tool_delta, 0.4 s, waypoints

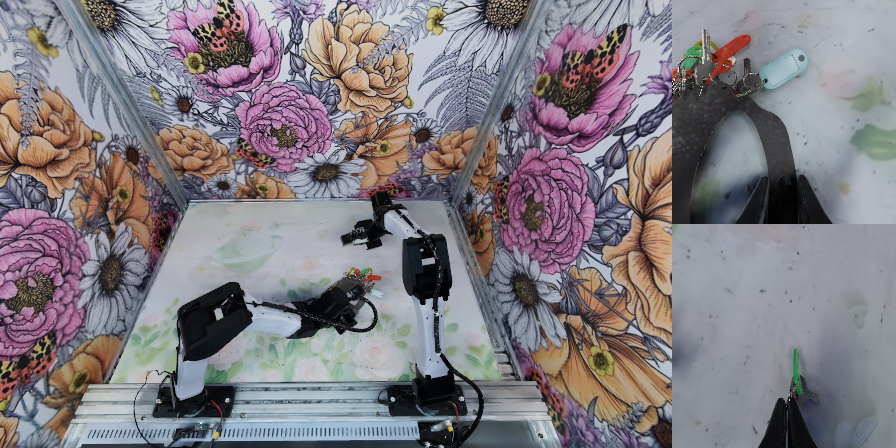R 69 832 619, -50 84 19, -34 -39 85, 2. L 49 872 382, 59 68 44, 57 5 -82, 19. Camera 885, 0 76 65, 100 0 0

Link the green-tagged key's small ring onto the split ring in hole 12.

R552506483505502543498 L471500464484499516481
